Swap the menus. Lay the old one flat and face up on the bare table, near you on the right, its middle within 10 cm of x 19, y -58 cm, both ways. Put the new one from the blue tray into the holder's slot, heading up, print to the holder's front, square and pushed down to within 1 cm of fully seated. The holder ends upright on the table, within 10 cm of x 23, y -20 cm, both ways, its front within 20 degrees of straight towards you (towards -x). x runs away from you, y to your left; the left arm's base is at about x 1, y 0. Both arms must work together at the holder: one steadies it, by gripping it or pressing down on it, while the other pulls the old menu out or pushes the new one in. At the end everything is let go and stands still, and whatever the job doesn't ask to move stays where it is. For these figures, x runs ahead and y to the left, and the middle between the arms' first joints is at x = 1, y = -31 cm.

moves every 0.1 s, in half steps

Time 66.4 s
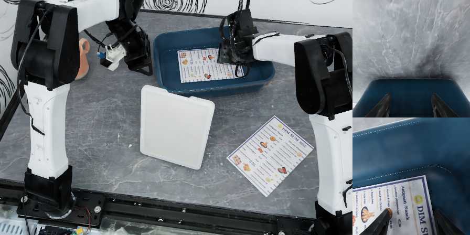C559 R545675418497578563599509494064 L479665396534594503488502599055

R481502492
R483502494
R489502495
R498502496
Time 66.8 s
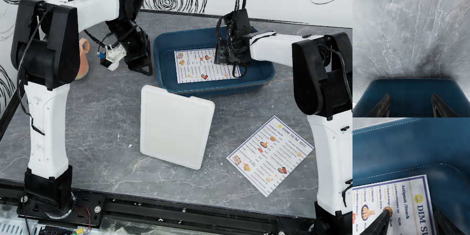C559 R542675417496579562600509496064 L479665396534594503488502599055

hold
hold
hold
R504502500
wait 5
R490502497498496502494
R479502494498492502494
R469502492499488504491
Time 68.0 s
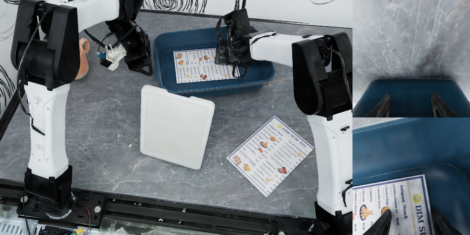C559 R542675417495579561600509496057 L479665396534594503488502599055

R461502491499486504494
R452502488499482504490
R446504486500480504493
R446502486500478504490
